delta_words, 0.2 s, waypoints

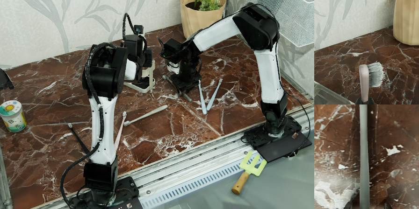R 96 953 1040, -7 99 16, 85 -3 52, 33. L -61 821 1123, 14 33 93, 99 -1 -14, 5. Camera 968, 0 70 71, 100 0 0

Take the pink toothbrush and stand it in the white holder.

R right 3 down 7 near 7 tipnear 2 ccw 1 close 1 L left 5 down 6 away 2 tipaway 0 close 5
